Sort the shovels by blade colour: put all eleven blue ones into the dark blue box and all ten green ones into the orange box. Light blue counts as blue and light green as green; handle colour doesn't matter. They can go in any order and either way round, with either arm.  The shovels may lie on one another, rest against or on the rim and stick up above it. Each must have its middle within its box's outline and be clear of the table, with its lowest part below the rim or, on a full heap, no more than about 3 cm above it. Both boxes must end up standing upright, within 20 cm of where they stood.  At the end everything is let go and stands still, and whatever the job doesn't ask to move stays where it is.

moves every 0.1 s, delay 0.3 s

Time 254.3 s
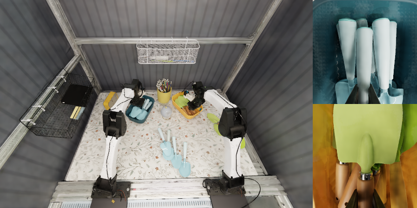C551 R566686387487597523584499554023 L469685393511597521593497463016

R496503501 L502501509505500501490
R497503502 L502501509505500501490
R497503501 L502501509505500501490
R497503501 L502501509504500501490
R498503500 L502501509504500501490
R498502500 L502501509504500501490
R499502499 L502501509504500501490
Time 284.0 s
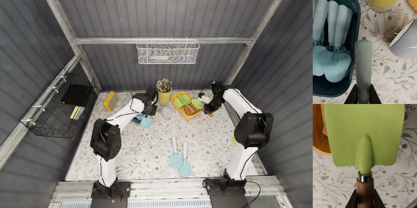C551 R587674369490599512585502553023 L489671369508593536597501476019

R470492525507502503490 L483493538503508498490
R470492526507503503490 L482494536502507499490
R470493526507503503490 L481495535502507499490
R470495524507503503490 L481497534501507499490
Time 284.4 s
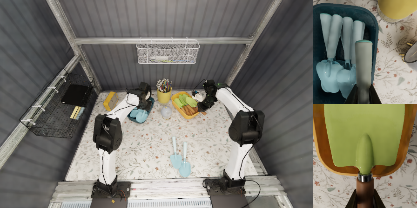C551 R577675374488598515584502554023 L481673381510592537596501472019

R472500523506502502490 L481502532501507499490
R475502522506502502490 L483505529501506499490
R483500520506503502490 L490503518500505499490
R490502516506503501490 L495506512500504499490
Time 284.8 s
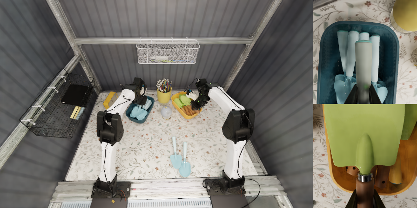C551 R567676379487598517584502554023 L473674393512592538595501468019

R494501515507503501490 L499506509501504498490
R494502515507502501490 L500507509502503498490
R495506512505502500490 L499508510502503498490
R496505510505502500490 L500509509503502498490
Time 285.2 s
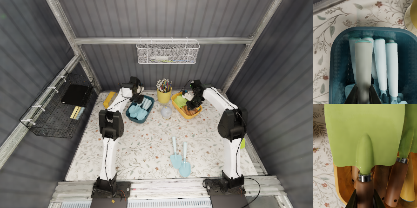C551 R562680381486598517584503554023 L468679399512593536594501466019

R498505509505502500490 L501509506502502498490
R500504508504502500490 L503507505502501498490
R501501509504502500490 L503505504
R501500509505501500490 L503507504
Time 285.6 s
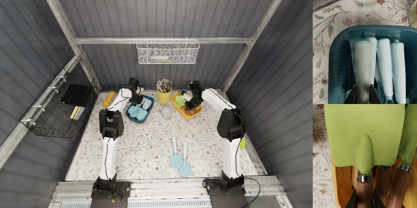C551 R560683383485597519584503554023 L467683400513593536593501464019

R501502508504501500490 L503510503
R501501507504501500490 L503510503
R501500505503501500490 L503510503
R501499504 L503509503
